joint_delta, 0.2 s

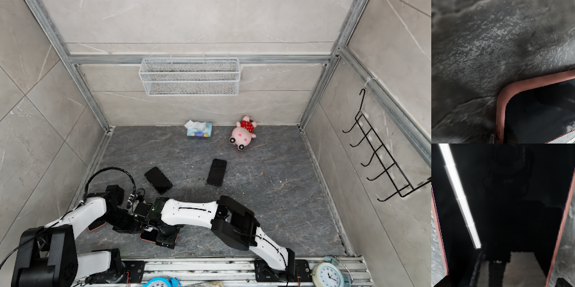R joints 74 129 103 -64 1 -5, 125 110 25, 0 -1 -100, 98 -20 1, 72. L joints 4 74 31 -54 24 17, 144 248 19, -10 -41 -91, -17 -89 42, 12. Camera -117 -57 888, 64 -1 -77, -1 -100 0

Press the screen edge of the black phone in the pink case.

R503486506479497499501 L498493506491501499499
